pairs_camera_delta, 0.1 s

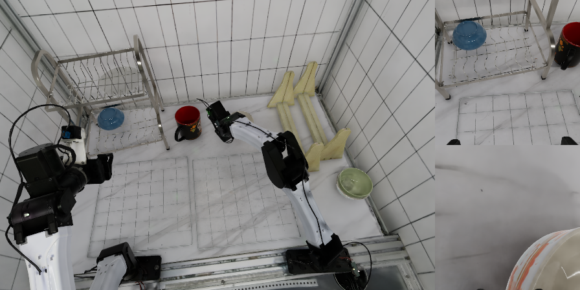R 58 -72 1037, 15 -7 99, 75 -64 -16, 35. L -332 35 653, -2 -36 93, 100 -5 0, 69. Camera 864, -3 -55 -83

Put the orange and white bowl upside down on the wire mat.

R: position x=+6 y=+8 z=+12 rotation rx=-1.3 ry=+0.4 rz=-0.9 grip=-8 | L: rotation rx=+0.0 ry=-0.1 rz=+0.0 grip=+1
